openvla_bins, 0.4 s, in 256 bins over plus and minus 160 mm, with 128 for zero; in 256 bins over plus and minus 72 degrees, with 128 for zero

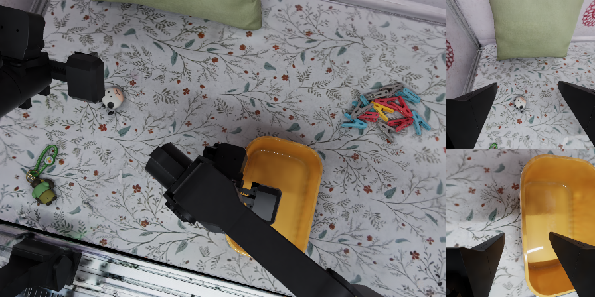R 23 80 671, 26 2 97, 94 24 -26, 62. L -243 -150 536, 19 -54 82, 97 24 -7, 85. Camera 760, 1 -24 -97

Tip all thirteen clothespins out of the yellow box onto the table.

123 128 103 128 128 128 175 128 128 128 128 128 128 252
